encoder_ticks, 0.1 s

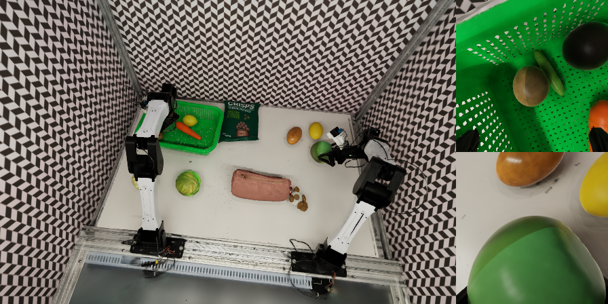R joints -22 128 98 -52 -46 -64, 461 -361 55, 34 62 -71, 75 -63 -20, 89. L joints 2 127 118 -69 -20 -57, 476 387 108, 16 36 -92, 88 -47 -4, 93. Camera -129 42 978, 51 3 -86, 10 -99 2
1797,3504,3159,1455,1527,1316,89,2076,3498,3386,1268,1815,1399,93

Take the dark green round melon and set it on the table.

1797,3504,3159,1455,1527,1316,53,2076,3498,3386,1268,1815,1399,90
